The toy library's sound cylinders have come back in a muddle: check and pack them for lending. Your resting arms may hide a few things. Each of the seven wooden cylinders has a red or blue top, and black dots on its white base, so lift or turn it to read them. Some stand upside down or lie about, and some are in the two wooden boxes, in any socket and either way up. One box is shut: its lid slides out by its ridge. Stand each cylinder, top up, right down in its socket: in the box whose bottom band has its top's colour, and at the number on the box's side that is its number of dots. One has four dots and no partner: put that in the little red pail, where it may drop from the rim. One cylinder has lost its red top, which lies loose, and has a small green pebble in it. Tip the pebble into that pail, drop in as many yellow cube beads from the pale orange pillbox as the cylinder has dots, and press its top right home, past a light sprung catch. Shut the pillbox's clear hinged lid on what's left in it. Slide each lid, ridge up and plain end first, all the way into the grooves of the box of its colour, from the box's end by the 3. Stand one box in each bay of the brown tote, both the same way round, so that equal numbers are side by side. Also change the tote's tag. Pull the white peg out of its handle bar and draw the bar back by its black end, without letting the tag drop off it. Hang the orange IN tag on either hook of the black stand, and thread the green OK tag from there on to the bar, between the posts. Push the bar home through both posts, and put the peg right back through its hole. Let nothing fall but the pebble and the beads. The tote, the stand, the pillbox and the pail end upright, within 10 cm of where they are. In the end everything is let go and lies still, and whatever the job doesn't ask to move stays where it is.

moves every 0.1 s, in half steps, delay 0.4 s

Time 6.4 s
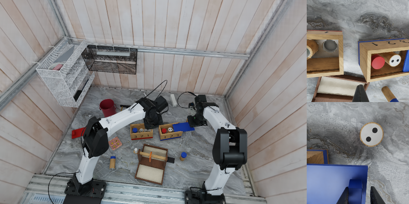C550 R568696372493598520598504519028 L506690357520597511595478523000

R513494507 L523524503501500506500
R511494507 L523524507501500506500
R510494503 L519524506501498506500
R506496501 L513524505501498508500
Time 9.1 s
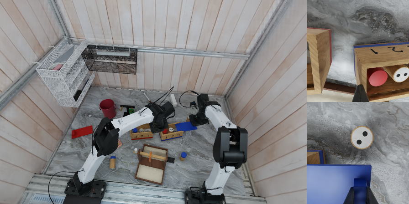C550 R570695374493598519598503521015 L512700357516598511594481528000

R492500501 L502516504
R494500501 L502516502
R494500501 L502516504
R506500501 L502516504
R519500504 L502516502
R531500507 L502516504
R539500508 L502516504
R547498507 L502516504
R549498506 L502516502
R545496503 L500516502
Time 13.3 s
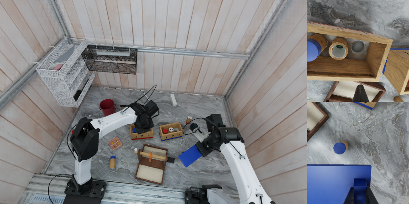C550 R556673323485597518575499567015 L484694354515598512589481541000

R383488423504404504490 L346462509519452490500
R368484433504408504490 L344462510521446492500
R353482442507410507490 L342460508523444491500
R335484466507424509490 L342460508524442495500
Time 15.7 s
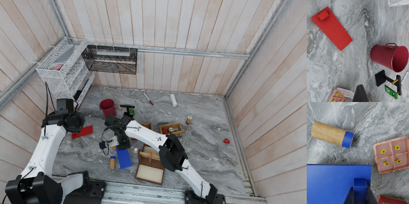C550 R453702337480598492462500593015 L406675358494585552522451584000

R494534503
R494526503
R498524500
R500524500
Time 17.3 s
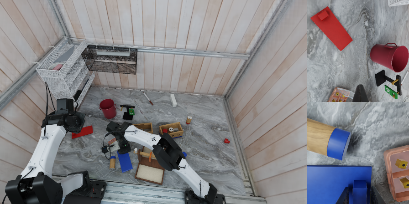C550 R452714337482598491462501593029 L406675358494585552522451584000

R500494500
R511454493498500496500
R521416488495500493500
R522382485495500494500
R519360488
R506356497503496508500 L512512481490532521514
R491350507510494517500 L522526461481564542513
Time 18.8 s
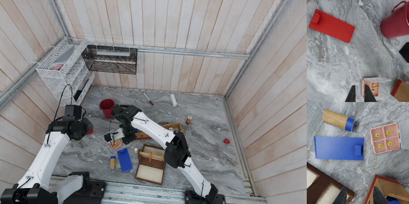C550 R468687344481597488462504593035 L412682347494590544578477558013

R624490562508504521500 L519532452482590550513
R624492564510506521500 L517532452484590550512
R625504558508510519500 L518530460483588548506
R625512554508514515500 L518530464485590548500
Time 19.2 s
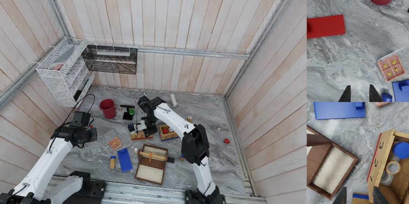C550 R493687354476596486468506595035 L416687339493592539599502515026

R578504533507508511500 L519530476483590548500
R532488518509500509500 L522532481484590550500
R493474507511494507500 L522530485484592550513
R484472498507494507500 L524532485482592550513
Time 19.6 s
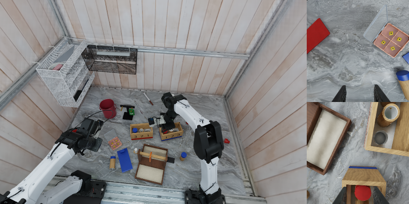C550 R517692364468594487478506597035 L420690334491593536592522467038

R488474497507496505500 L522530481486592550507
R492474499507498505500 L524528479487594548500
R494476499504498504500 L521528471489594546500
R496482498 L518526468493592543500
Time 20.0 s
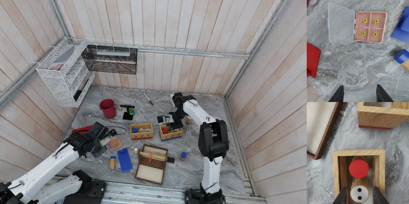C550 R523693366466594489480504598035 L426694333488593534559534426050

R498492498 L516526464495592543500
L514526462495592543500
L512522462497592543500
L510522463499592540500
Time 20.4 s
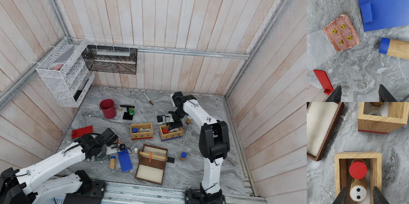C550 R522690366464593491479501598035 L432697330486593534507535407050

L506522461501592540500
L506522461501590540500
L504520461502588538500
L502520462504586538500
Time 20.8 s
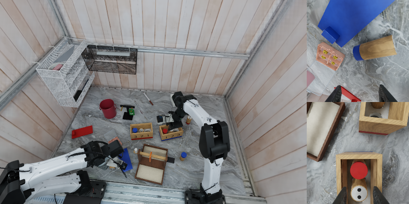C550 R522690366464593491478501598035 L439701324488591539455529416050

L496522464506588538500
L494522464509590539500
L492514481509562527500
L490506497508532517500
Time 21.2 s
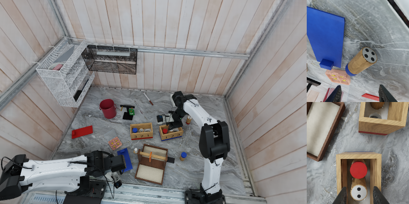C550 R522690366464593491478501598035 L444704317493590543416518449050

L489500509507510509500
L489498509505502507500
L487500508505500506500
L487500508505498506500
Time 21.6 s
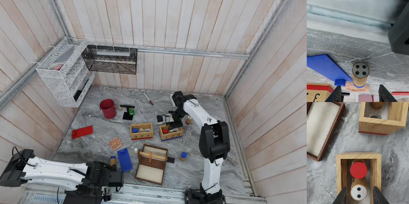C550 R522690366464593491478501598035 L446707311499588547401507484050

L489500505503498506500
L488500503
L490500503
L492500501
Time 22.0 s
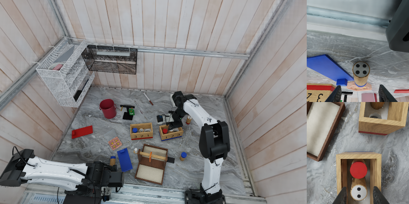C550 R522690366464593491478501598035 L447706312499588548401506486050

L494502501
hold
hold
hold
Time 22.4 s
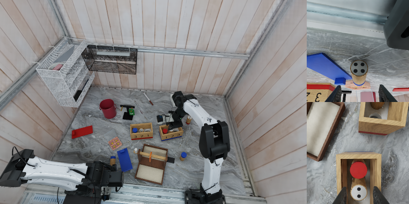C550 R522690366464593491478501598035 L445706312497587549401505485050

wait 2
L503500506
L505498509500498500500
L508498515
L512498517502498496500
L516496518
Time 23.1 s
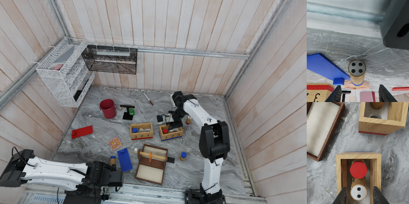C550 R522690366464593491478501598035 L445706313496587549401504485050

L517496512
L517496508
L517496504
L516496502
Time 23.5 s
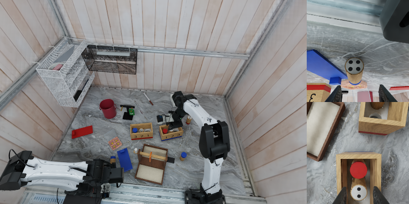C550 R522690366464593491478501598035 L444706315494587549402503482050

L514496502
L514496502
L512496503
L510496501
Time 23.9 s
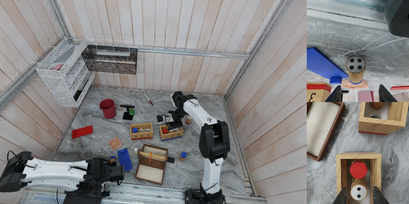C550 R522690366464593491478501598035 L444706316494587549401503483050

L508496501
L506496501
L506496499
L504496500
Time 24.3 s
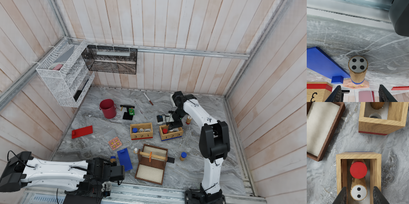C550 R522690366464593491478501598035 L445706316496587549402505483050

L504498500
hold
hold
R492520499502498500500 L501508508481486496500
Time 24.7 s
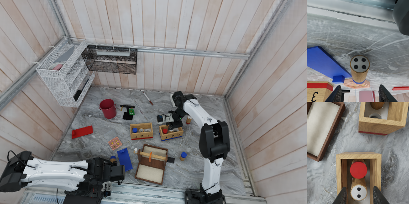C550 R522690366464593491478501598035 L446706316496587549402505483050

R485538496 L502516518465476492500
R483550492 L501524526452464487500
R485554490498498498500 L506528519450468486500
R487550495 L513534505460486486500
R488550497 L517538492475500489500
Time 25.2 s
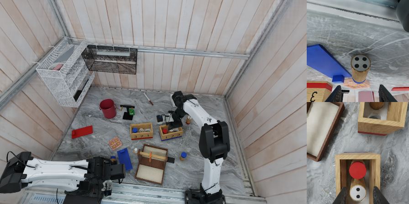C550 R521691366464593492477500597035 L444707319492589545404505474050

R494540497 L518542484485508490500
R498526498 L510548483489506493500
R502516498 L502540482490504497500
R504512498 L500526484492504497500
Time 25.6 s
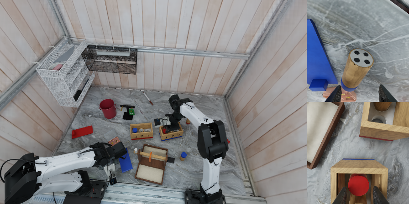C550 R518697365464593491475500597035 L443711324489596527410501457050

R504512498 L502516486493502495500
R504512498 L498514484492502497500
R504510498 L496514482492502499500
R504508498 L494514481492502499500
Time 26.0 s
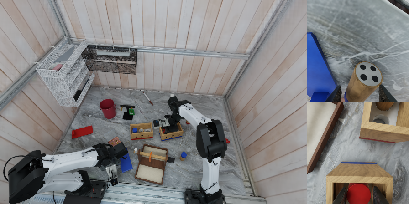C550 R517699365464593491476500597035 L444715323491596526409503459050

R504506500 L494512485492502501500
R504506498 L497508490
R504506498 L502502496
R504506498
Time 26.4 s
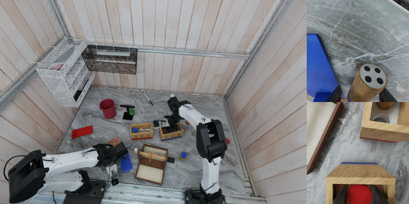C550 R517700365464593491476500597035 L444716323492597525409503459050

R504506498
R504506498
R504506498498500498485 L498500500500500500470
R504506498498500498485 L498500500500500500470
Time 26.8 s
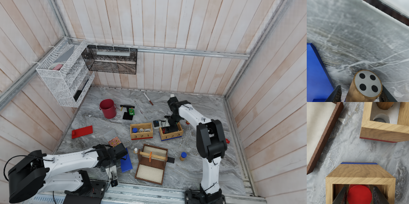C550 R517700365464593491476500597035 L444717321493597523409502460050

R504506498498500498491 L498500500500500500484
R504506498498500498492 L498500500500500500489
R504504498498500498492 L498500500500500500489
R500500500500500500490 L500500500500500500489
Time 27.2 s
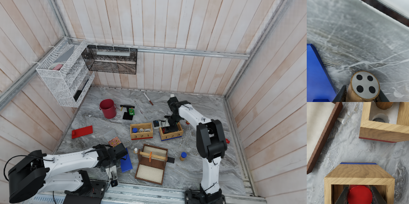C550 R517700365464593491476500597029 L444717321493597522408502460032

hold
hold
hold
R502502500 L500500500
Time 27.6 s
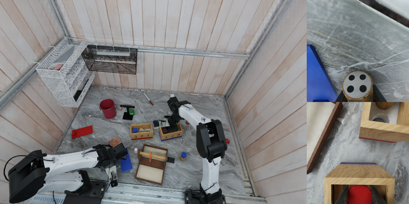C550 R517700365464593491476500597029 L444718321493597522408502460032

R504506498498500498490 L498498498
R504504498 L498498498
R504504498
R506464485494500497490 L504460502502500498490
R507422473489500495490 L509420505502502498490
R499380476488504501490 L546384533516504478490
R490350483491508509490 L579366559528508463490
R497366488482524520490 L595370572535510456490
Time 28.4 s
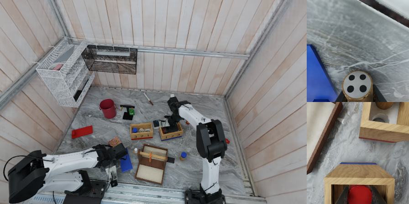C550 R517700365464593491476500597029 L444717321493597522408502460032

R505390487469540530490 L601372577537510454490
R514418480452554538490 L602376579535508456490
R516432482442562541490 L604372583535506456490
R508446479435564544490 L577406562527504469490
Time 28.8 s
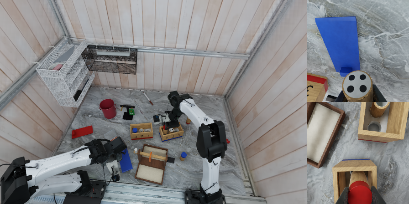C550 R516684366463593490480502598029 L454698328509594533409521464032

R496452478429564546490 L549442541518502480490
R492456479425564549490 L525470521511502489490
R492460481423564551490 L518478516507500491490
R494474481419562549490 L518478516507500491490
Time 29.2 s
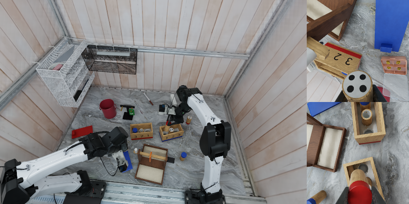C550 R523678366446583483507524597029 L468681338527585546414542472032

R494482487417560550490 L518478516507500491490
R489478493440544539490 L516480514507500491490
R488470497465526528490 L513482511505500493490
R484462502486514520490 L509488507504498496490
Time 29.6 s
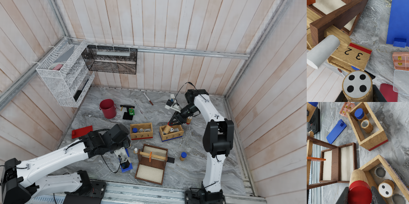C550 R526679364426564478528559576029 L469680339528584547414544474032

R488462501494508515490 L504494504
R490466499497506512490
R492468499499504512490
R492470499499504510490
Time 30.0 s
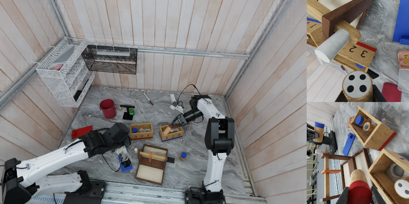C550 R526681362416549478532578554029 L471677340531581549416547475032

R494476499501502506490
R498482498
R500486500
R502488500
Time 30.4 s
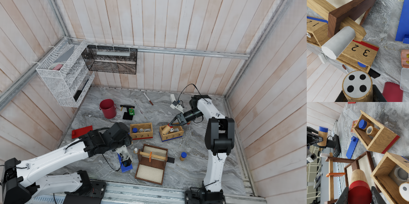C550 R525679362413545479530581551029 L471677341532581549416548475032

R500488500
R500490502
R500494502
hold
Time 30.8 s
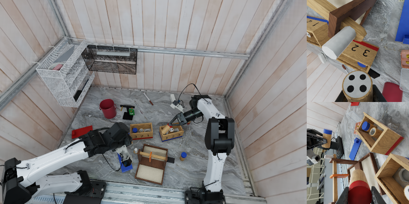C550 R525679362413544479529582550029 L471677341532581549416548474032

hold
hold
hold
hold
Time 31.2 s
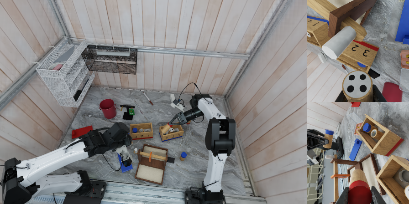C550 R525677362413544480529581552029 L471677341532581549416548474032

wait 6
R494470517513494474490 L483492524490468485490
R486438534525488451490 L467482550480434470490
R462430571545488435490 L456476573475412461490
R446450591552494426490 L459468579477406456490
R432518606546508424490 L460472577478408452490
R429574623540522427490 L460478575478410452490
R433622622531532434490 L458484577478410450490
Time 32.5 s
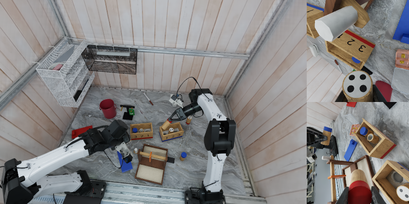C550 R522664369421560487537563568029 L464676348524582552430552451032

R438634626532538442490 L461484579480410450490
R449644617529538452490 L461484581482410448490
R452646610530536460490 L459484583484410447490
R467650584521530469490 L457486585486408445490
